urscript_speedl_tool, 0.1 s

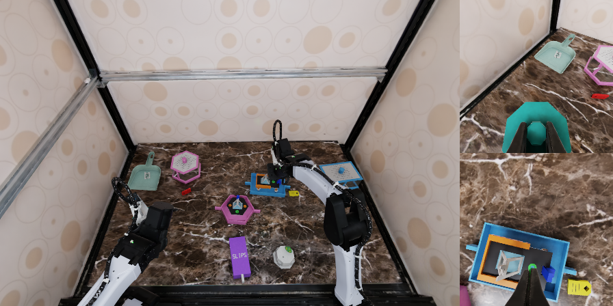R 190 806 616, -7 86 50, 99 1 13, 2. L -297 715 371, -51 50 69, 81 1 59, 18. Camera 907, -1 74 67, 100 1 0

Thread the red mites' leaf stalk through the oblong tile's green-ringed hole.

speedl(in_tool([-0.017, 0.002, 0.025, 0.00, -0.07, 0.03]), a=5) # right
rq_move(255) # right
speedl(in_tool([0.000, 0.000, 0.000, 0.00, 0.00, 0.00]), a=5) # left
rq_move(255) # left
